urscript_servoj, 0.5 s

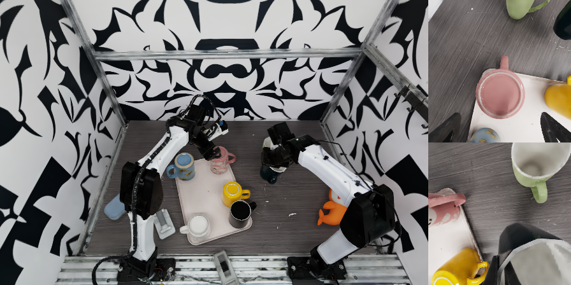R joints 23 94 80 -53 1 29, 360 -157 165, 38 14 -91, -8 -98 -19, 9. L joints -22 114 106 -54 20 36, 423 63 175, 24 -49 -84, -89 -45 0, 93. Camera -119 64 893, 62 -1 -78, -1 -100 0
servoj([0.4042, 1.6345, 1.4030, -0.9286, 0.0200, 0.5038]) # right
rq_move(231) # right
servoj([-0.3849, 1.9932, 1.8468, -0.9459, 0.3567, 0.6249]) # left
rq_move(3) # left

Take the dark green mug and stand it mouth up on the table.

servoj([0.3966, 1.7260, 1.3198, -0.8775, 0.1305, 0.3767]) # right
rq_move(255) # right
servoj([-0.3853, 2.0039, 1.8204, -0.9645, 0.3051, 0.5959]) # left
rq_move(0) # left
